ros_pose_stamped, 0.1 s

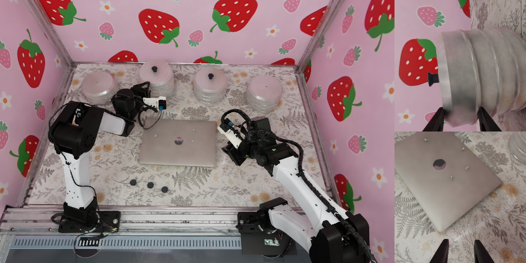R 235 -169 128, 45 49 -75, 74 -67 0, 30. L 528 152 94, 94 -29 -21, -19 8 -98, 41. Camera -144 -49 891, 50 -1 -87, 0 -100 2
right_pose: {position: {x: 0.2352, y: -0.1686, z: 0.1278}, orientation: {x: -0.856, y: -0.378, z: -0.323, w: 0.141}}
right_gripper: {position: 0.0304}
left_pose: {position: {x: 0.5281, y: 0.1519, z: 0.0939}, orientation: {x: -0.457, y: 0.629, z: -0.503, w: 0.379}}
left_gripper: {position: 0.0409}

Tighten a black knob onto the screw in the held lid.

right_pose: {position: {x: 0.2498, y: -0.1750, z: 0.1317}, orientation: {x: -0.845, y: -0.386, z: -0.352, w: 0.114}}
right_gripper: {position: 0.0704}
left_pose: {position: {x: 0.5274, y: 0.1522, z: 0.0942}, orientation: {x: -0.457, y: 0.629, z: -0.503, w: 0.379}}
left_gripper: {position: 0.0663}
